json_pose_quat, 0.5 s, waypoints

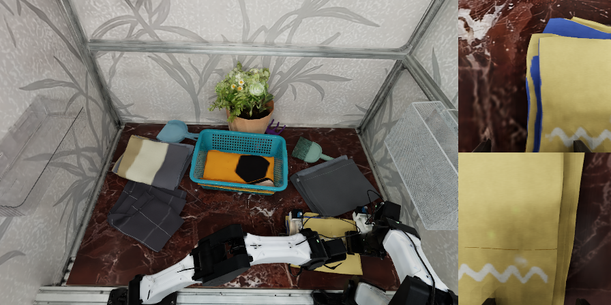R 169 -367 33, 19 -2 -98, -9 -100 0, 57. L 192 -151 27, 58 5 -82, 0 -100 -6, 58. Camera -126 67 891, 62 -1 -78, 1 -100 2
{"right": {"position": [0.169, -0.367, 0.033], "rotation": [0.004, 0.994, -0.043, 0.096], "gripper": 0.057}, "left": {"position": [0.192, -0.151, 0.027], "rotation": [0.027, -0.953, 0.008, -0.301], "gripper": 0.058}}

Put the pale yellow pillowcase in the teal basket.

{"right": {"position": [0.177, -0.371, 0.012], "rotation": [0.007, 0.992, -0.037, 0.117], "gripper": 0.058}, "left": {"position": [0.196, -0.154, 0.007], "rotation": [0.008, -0.956, 0.001, -0.293]}}
